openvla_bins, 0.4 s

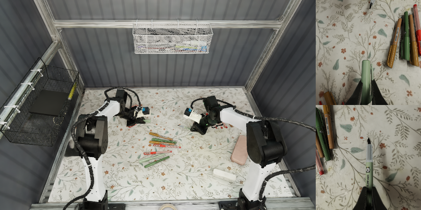R 193 133 968, -48 43 76, 47 -61 64, 10. L -82 90 981, 67 38 64, -1 86 -50, 15. Camera 877, -1 -64 -77

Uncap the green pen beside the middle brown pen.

164 115 142 141 159 173 0 95 143 127 111 107 83 0
